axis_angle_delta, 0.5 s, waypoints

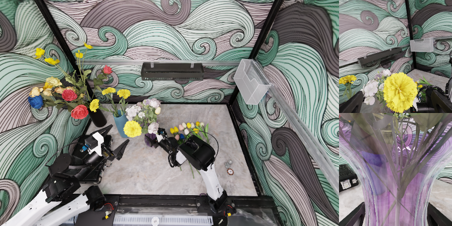R 369 55 126, 67 74 4, 74 -67 1, 80. L 179 143 400, 76 -62 19, -59 -78 -19, 91. Camera -128 -65 886, 66 1 -75, 1 -100 0

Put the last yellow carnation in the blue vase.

right position: 0.0 0.0 0.0; gripper: 6.0
left position: -0.2 0.1 -2.3; rotation: -0.21 -0.92 -0.33 1.1; gripper: 9.2
